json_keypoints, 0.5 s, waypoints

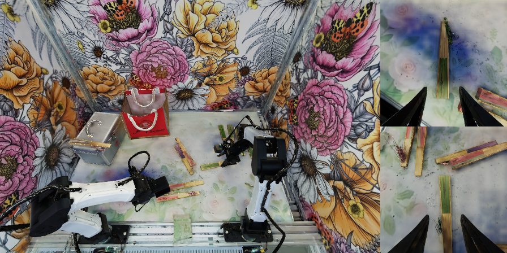R 326 -227 59, -11 60 -79, 99 17 -1, 58. L 167 161 62, 42 27 -87, 52 -85 -2, 59. Camera -134 -59 878, 65 -1 -76, -1 -100 0
{"right": {"points": [339.1, -299.3, 154.1, 287.7, -233.6, 59.5, 364.3, -220.7, 58.7]}, "left": {"points": [117.2, 128.9, 166.5, 187.7, 127.7, 61.7, 146.9, 195.1, 63.1]}}

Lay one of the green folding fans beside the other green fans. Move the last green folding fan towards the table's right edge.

{"right": {"points": [336.9, -264.2, 116.1, 283.6, -200.1, 21.3, 360.6, -184.9, 20.7]}, "left": {"points": [134.1, 144.6, 125.2, 204.7, 140.3, 20.6, 165.6, 208.9, 21.2]}}
